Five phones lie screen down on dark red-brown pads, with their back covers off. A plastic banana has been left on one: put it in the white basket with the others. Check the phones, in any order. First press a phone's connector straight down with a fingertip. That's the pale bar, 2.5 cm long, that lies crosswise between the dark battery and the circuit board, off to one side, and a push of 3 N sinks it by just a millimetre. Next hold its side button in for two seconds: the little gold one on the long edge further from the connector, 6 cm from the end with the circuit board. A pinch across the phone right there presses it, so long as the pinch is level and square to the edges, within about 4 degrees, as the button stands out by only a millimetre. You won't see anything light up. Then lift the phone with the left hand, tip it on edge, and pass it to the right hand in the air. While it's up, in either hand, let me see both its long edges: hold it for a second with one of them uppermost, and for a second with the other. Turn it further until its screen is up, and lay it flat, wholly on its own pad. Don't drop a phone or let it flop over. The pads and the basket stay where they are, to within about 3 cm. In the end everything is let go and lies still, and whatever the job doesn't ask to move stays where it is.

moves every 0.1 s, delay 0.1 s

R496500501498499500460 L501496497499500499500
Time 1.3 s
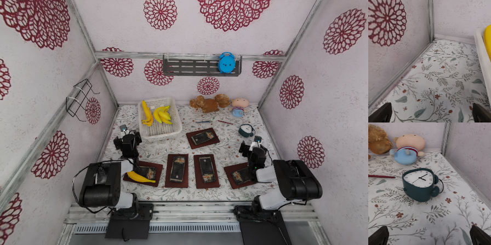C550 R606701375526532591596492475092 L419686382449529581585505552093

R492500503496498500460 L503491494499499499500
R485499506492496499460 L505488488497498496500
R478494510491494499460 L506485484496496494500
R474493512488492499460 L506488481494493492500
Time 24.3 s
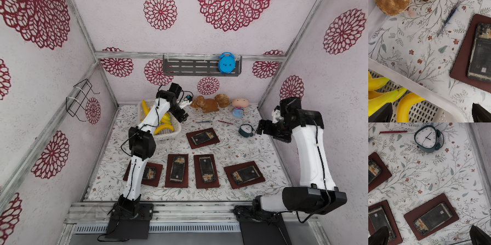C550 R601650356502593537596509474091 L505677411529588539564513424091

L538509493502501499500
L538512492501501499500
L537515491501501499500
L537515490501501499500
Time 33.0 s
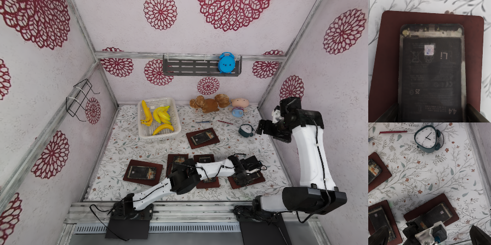C550 R601650356502593537596509474092 L594717332544587521536504407073

L498499498
L498499498
L498499499
L497499499
L498499499
L498499498
L498499498
L498499499
L498499499
L499499499
L499499499
L499498499
hold
L499499499
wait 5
L500492499500500499490
L501486500500500498490
L503475500501500496490
L504465501501500494490
L502457500501499493490
L500449501502499493490
L497448504500496489490
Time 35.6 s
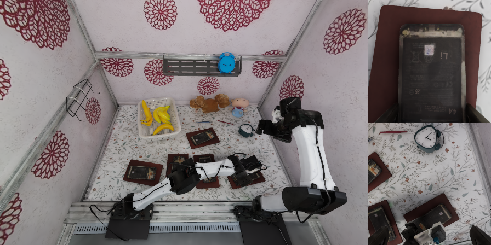C550 R601650356502593537596509474092 L592716330541589517537501407073

L498447508499492483490
R496502501503502503500 L499444513498488477490
R493504501506503507500 L503441520498485472490
R487507501511505512500 L507438525497483468490
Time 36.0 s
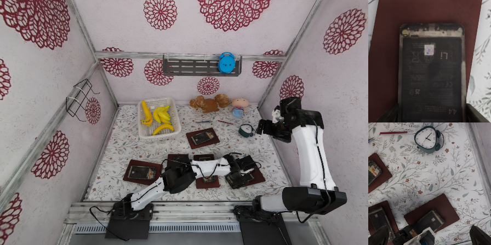C550 R601651356501592539596511473092 L582714327540591513546492412073

R481507500515507517500 L509436527497482465490
R478504503518508520500 L511433527497482464490
R477502507519508522500 L512431526497482463490
R476502510519507524500 L512430525497483462490
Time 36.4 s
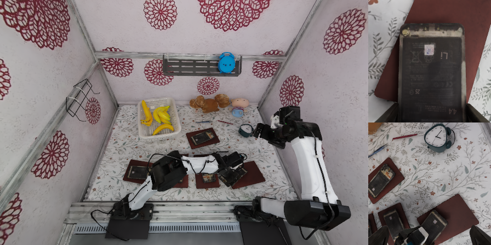C550 R595655354489586550590530469092 L574711330550586512561475425073

R476503511518506525500 L510430525497483462490
R475502511518504526500 L507430525496484462490
R474500512518503526500 L506429526496484462490
R473499512517501527500 L505428527497485462490
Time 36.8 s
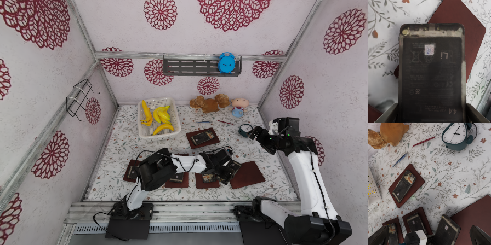C550 R588659355473574562578554469092 L567707333562578511568454442073

R480495511514500520500 L513432524502489467490
R480494510514499520500 L511431523502490467490
R478495509514498521500 L507431523501490465490
R474500506514497524500 L497431523498488464490
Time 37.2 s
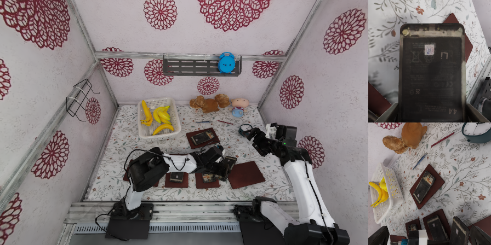C550 R582660357460560569565572475092 L563702335572569512566438457073

R471500506513495526500 L493428527497488463490
R478494507511495519500 L504429525502491467490
R486488507509496512500 L514432520508495472490
R483487506511495513500 L510431518507495471490
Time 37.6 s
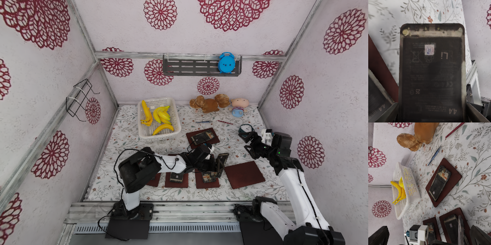C550 R577662358449547572549585480092 L557698339579559514561425475073

R478496504510493516500 L498431519503494468490
R472503502509491519500 L487430521500492465490
R472500502509489519500 L483427526499492464490
R479491503509492514500 L495428522505495468490
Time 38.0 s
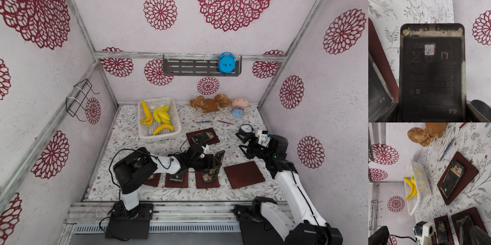C550 R571665358438535571536592486092 L550696341586550514551414491073

R480490503509492513500 L495426519505496467490
R479491502509491513500 L494427516506497468490
R476498501508489515500 L488429516505497469490
R475500501506488514500 L489431518507497471490
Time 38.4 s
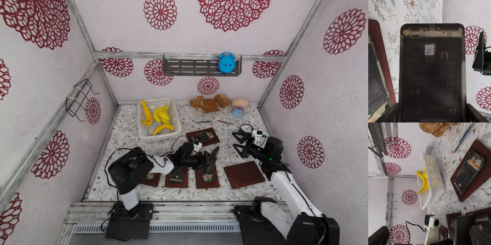C550 R567665359431524568525596491092 L546691343591539514539408503073

R475496500507488514500 L492431516509498473490
R475492500509488513500 L494434512511499475490
R475492499509488512500 L494437511513499477490
R476492499508488511500 L495440510514499479490
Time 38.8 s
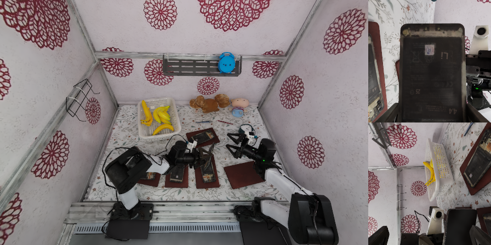C550 R560669360421514559511599493092 L541686346595529515527405514073

R478490498508489510500 L495442510514499480490
R482490497508491508500 L495443510515499481490
R484491496507493506500 L495444510515499481490
R487492496507494504500 L494445510515498482490
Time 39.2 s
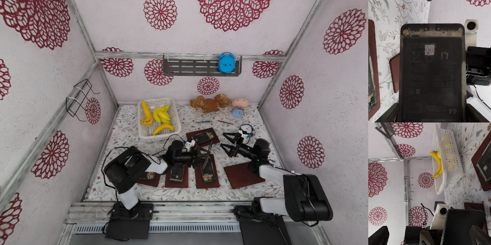C550 R555668361415505553503600496092 L539684346596524514521404518073

R488494496505495504500 L494446510516498482490
R490496497504496503500 L496448509517498484490
R489496497504496503500 L498449508518498485490
R490496498504497502500 L499451508518498486490
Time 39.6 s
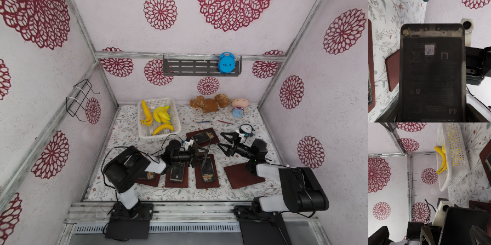C550 R552668361413502549500600497092 L538683347597520514517404520073

R490496499504498501500 L500452508518498486490
R493495500504499501500 L499453508518498487490
R496494500504500501500 L499453508519498487490
R499495501503500500500 L500456508518498488490
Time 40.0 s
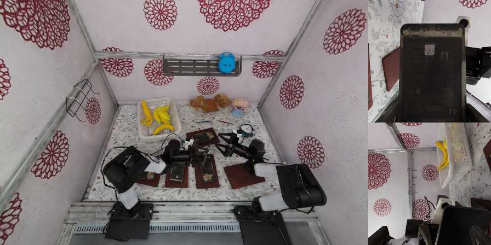C550 R549669360412501547499600497092 L537680347597517515515403519073

R499495501503500500500 L501463506516498490490
R499495501503500500500 L502473505513499492490
R499495501503500500500 L502480504509499494490
R499495501503500500500 L502485504507499495490
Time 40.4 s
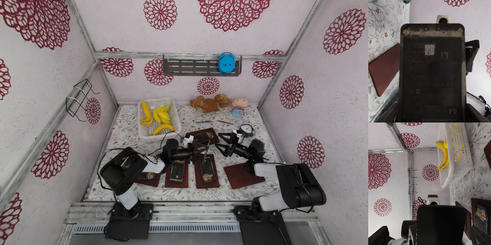C550 R549668360412500547499600498092 L537673348598510516508401509073

R499496501 L501490503504499497490
R500497500 L501495502
hold
L500502501
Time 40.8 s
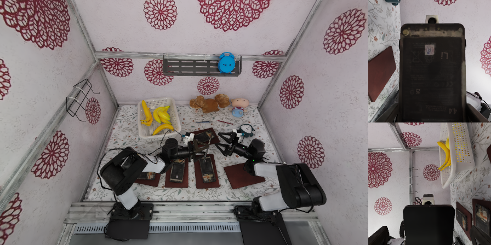C550 R549667360411499547499600500092 L538669349598506516505400504073

L500502501
L500502501
L500502500
L500502501
L500502500
L500502500
L500502500
L500502500
R492501496500498500500 L500502500
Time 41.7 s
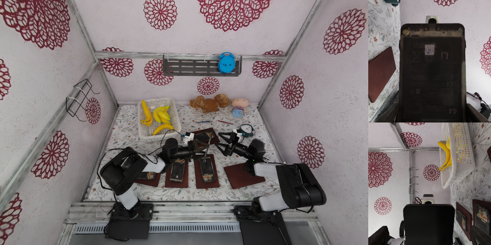C550 R549667360412499547499600500092 L538670349598506517505400504073

R485501492500496500500
R480501489500494500500
R481502488499494500500
R485502490499495500500
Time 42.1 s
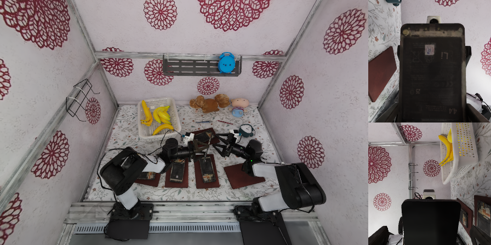C550 R544667357409499541499600501092 L538670349598507517506400505073

R487502491499496500500
R490502493499497500500
R491502493499497500500
R492502494
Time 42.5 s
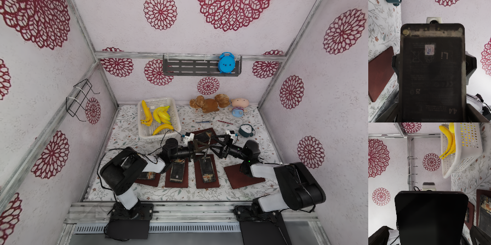C550 R540667355407499537499600501092 L538670349598507517506400505073

R493502494499498500500
R493503495499498500500
R494503495499498499500
R494503494499498499500
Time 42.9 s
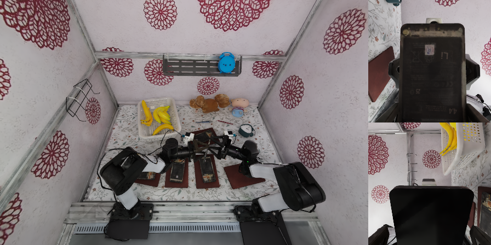C550 R538667353407499535499600501092 L538670349598507517506400505073

R493503494499497499500
R495503496
R497503497
R499503499
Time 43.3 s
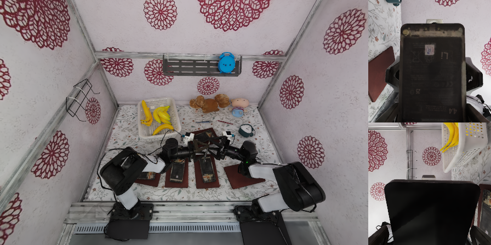C550 R537667352406499533500600502092 L538670349598507517506400505073

R499503499
R499503499
R499503499
R499503499
R499502499
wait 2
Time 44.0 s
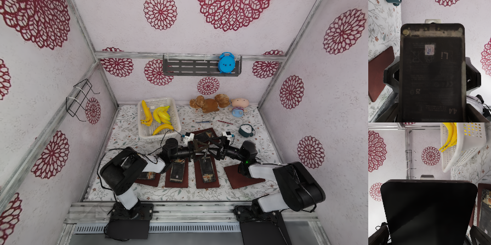C550 R537668352406500533500600500092 L538670349598507517506400505073

hold
hold
hold
hold
R500498500500501501460
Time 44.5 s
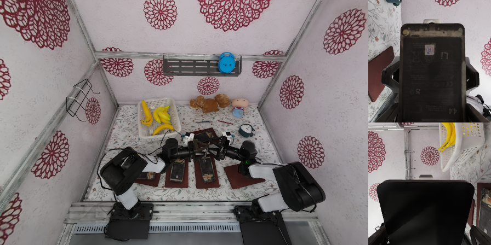C550 R537668352406501533500600499092 L538670349598507517506400505073

R500499500500501501460
R500500499500500500460
R500500499500500500460
R500500499500500500460
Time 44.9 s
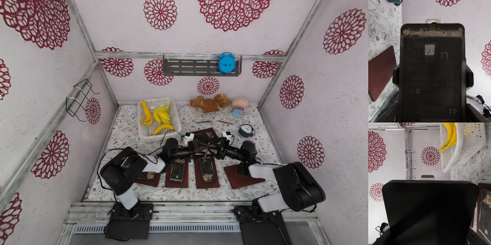C550 R537668352406500533500600500074 L538670349598507517506400506073

hold
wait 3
L500498500501500499520
L499498499501500499520
L499498499501500499518
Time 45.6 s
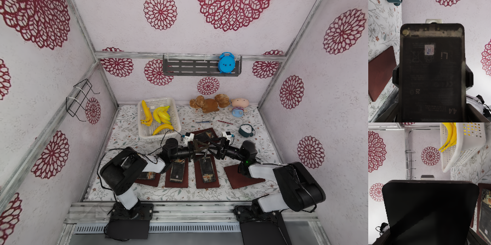C550 R536668352406501533500600499074 L538668349598505517504400503091

L499504499
L492505502
L484506505498500502500
L473506510498499502500
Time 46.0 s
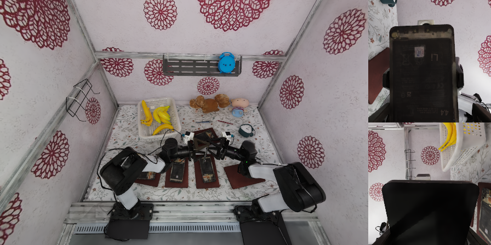C550 R536668352406500533500600500074 L537668350598504517504400503091

L466507511497500502500
R501500500514500495490 L468511507496500503500
R501499500528500490490 L473515504495501504500
R500499500547499483490 L479517501494501504500
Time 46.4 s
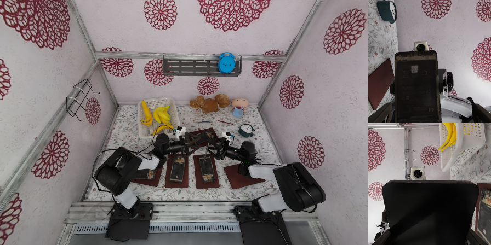C550 R536669351406501533504600507074 L526665358597502523502400500092

R500498501560499478490 L482517501494501504500
R500498501570499474490 L485518500494501504500
R500498501576499472490 L487517499494501504500
R500498501579499471490 L489517498494501503500
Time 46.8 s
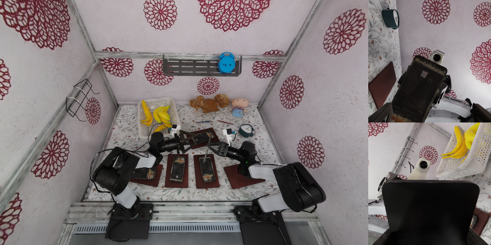C550 R536672350405503532523576561074 L520665361597502525502400500092

R500497501581499470490 L491517498494500503500
R500498501581499470490 L492517497494500503500
R500498501582499470490 L493518497493500503500
R500498501582499470490 L492518497493500503500
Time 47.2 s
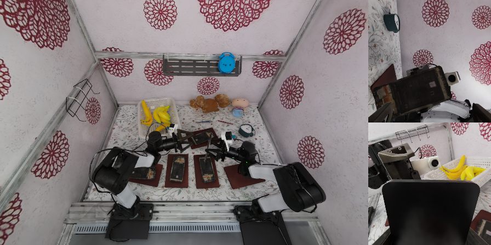C550 R537676352406505533533505594074 L518665362596501527501400499092

R500497501582499470490 L492517498493500503500
R500498501580499470490 L492517498493500503500
R500498502579499471490 L493517498493500503500
R500497502573499473490 L495517496493501503500
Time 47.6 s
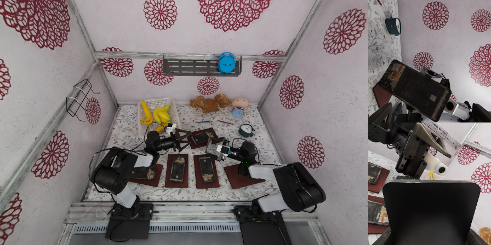C550 R538677356407506535521431569074 L515665364596501529501400499092

R500497501567499475490 L497517494493502503500
R500497501557499479490 L499517493493502503500
R500497502548500483490 L500517493493502503500
R500498501532500489490 L500517493493501503500
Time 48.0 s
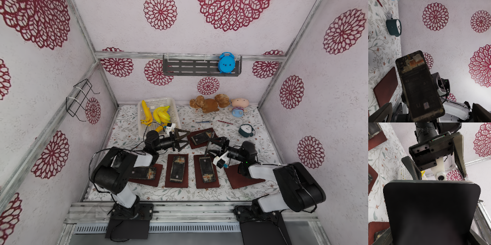C550 R539676358407506537503403524074 L515665364596501529502400499092

R500497501519500494490 L499517493493501503500
R500498501511500497490 L500515494493501503500
R500498501506500499490 L500511496495501502500
R500498501504500499490 L501506498497501502500
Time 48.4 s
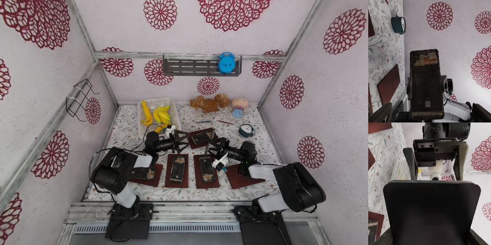C550 R539675359407505537496400504074 L514669363596505529503400504092

R500498501 L501503498
hold
hold
hold
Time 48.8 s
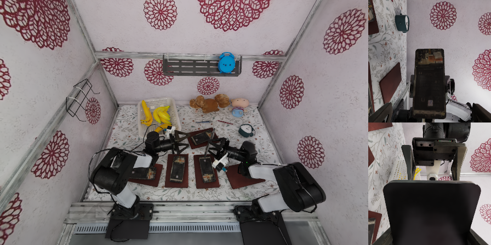C550 R539675359407505537495400501074 L514670363596506528505400507092

hold
hold
L504502505504499503500
L507505510507498506500
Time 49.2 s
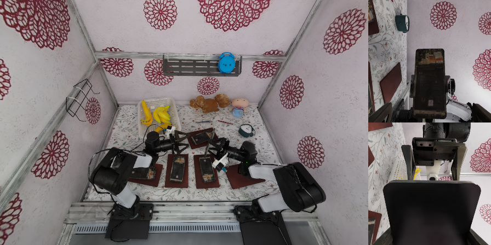C550 R539675359407505537495400501074 L514670363596507528505400506092

L513509518512496511500
L517512526516494515500
L519517531518494518500
L517525533517493521500
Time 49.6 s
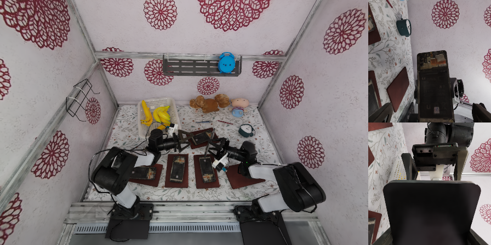C550 R539675359407505537495400501074 L520670366595512530516402491092

L516529532517494523500
L515529531517495524500
L515528529516497525500
L514528529516498526500
